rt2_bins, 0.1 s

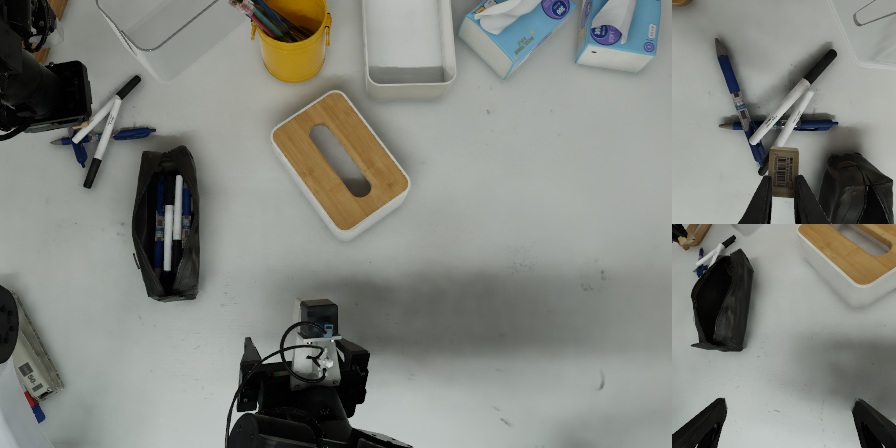R 189 42 125, 68 28 -68, 11 -95 -28, 88. L 474 319 99, 12 -7 -99, 15 -99 9, 14. Camera 153 6 868, 23 -2 -97, 0 -100 2

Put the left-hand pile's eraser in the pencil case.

0 128 128 128 128 128 128 1 127 127 130 130 128 127 255
